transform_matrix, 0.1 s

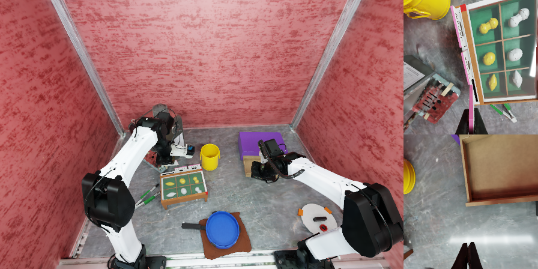R 318 -186 103, 35 20 -91, -16 -95 -27, 0. L 345 187 192, 13 -13 -98, -99 4 -13, 3. Camera -99 62 803, 70 -1 -71, -4 -100 -2
right matrix: 0.922 -0.158 0.353 0.318 -0.240 -0.949 0.203 -0.186 0.303 -0.272 -0.914 0.103; gripper: 0.000
left matrix: -0.052 -0.991 0.125 0.345 -0.991 0.036 -0.127 0.187 0.121 -0.131 -0.984 0.192; gripper: 0.003

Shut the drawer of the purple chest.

right matrix: 0.836 -0.063 0.545 0.325 -0.063 -0.998 -0.019 -0.239 0.545 -0.019 -0.838 0.083
left matrix: 0.163 -0.986 0.028 0.340 -0.969 -0.165 -0.185 0.216 0.187 0.003 -0.982 0.191; gripper: 0.000
